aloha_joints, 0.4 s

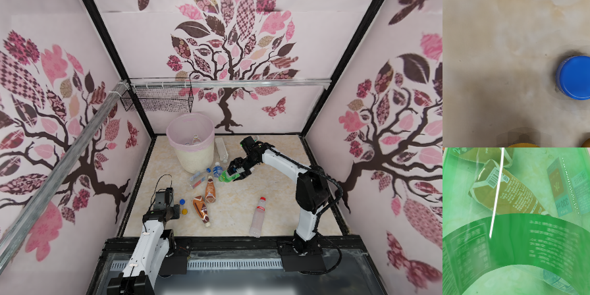R joints 31 110 89 -53 -38 -91, 308 -1 157, -11 65 -75, 81 49 31, 57. L joints 3 41 15 -40 1 0, 168 313 30, 42 2 -91, 6 -100 0, 28. Camera -125 54 897, 64 0 -77, -1 -100 -1
[0.051, 0.716, 0.268, -0.692, 0.015, 0.005, 0.32, 0.534, 1.914, 1.561, -0.919, -0.666, -1.583, 0.64]

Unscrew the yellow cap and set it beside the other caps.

[0.047, 0.728, 0.232, -0.663, 0.007, -0.004, 0.48, 0.534, 1.914, 1.561, -0.919, -0.666, -1.583, 0.53]
